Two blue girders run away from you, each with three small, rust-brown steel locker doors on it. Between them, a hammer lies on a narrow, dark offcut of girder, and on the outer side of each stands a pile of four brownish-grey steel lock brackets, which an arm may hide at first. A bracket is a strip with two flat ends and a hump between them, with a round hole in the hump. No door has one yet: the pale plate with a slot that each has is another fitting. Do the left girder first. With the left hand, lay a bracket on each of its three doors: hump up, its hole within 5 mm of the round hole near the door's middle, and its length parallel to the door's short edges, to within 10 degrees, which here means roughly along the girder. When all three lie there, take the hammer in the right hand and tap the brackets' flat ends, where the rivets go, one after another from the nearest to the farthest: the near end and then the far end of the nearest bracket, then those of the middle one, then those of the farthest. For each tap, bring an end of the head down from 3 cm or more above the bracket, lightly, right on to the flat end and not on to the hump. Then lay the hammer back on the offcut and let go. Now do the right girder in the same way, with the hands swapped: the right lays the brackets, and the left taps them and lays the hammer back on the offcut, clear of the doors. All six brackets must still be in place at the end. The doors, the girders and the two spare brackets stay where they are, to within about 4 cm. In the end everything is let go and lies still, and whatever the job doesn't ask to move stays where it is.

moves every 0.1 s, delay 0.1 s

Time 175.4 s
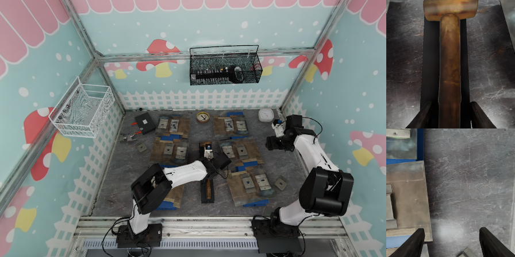C553 R600693365497592540600501506067 L512711347498582557600502500037

L500500499500501500473
L501500499499501499478
L501500499499501499478
L501500499499501499478
L502482500502501495490
L504464501505501491490
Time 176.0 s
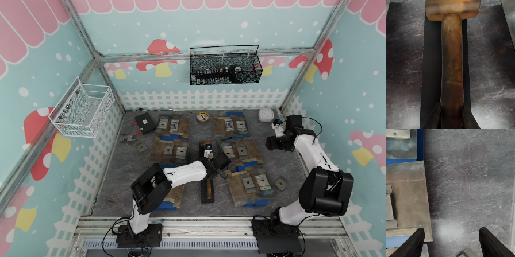C553 R600693365497592540600501506067 L512711347499582557600502500023

L504447501508501488490
L506430503511500485490
L507434508512498486490
L508446510511497488490
L507462510509497491490
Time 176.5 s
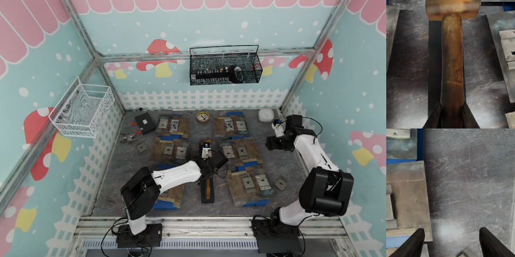C553 R600693365497592540600501506067 L511702345506581558600494497023

L507469510508497493490
L507469510508497493490
L507469510508497493490
L507469510508497493490
L507471510508498493490
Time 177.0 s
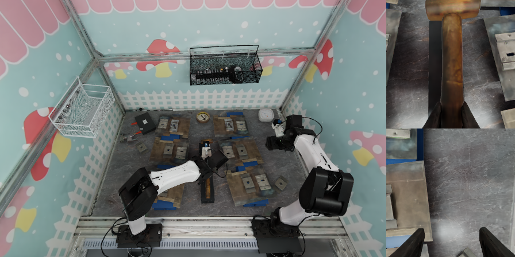C553 R600693365497592540600501506067 L511700345507581558600493497023

L505477508507498495490
L502488506505498497490
L502497504502498499490
L501502502
L502503501
